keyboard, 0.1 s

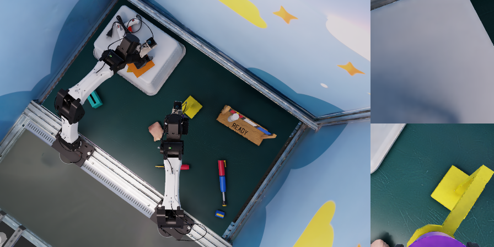R -31 1286 123, 8 81 58, 99 -1 -11, 50. L -173 1325 417, 49 80 33, 53 2 -84, 47. Camera 1471, 0 100 7, 100 0 0

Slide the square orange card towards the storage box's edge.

R> x6 L> a2 r1 s2 e1 x2
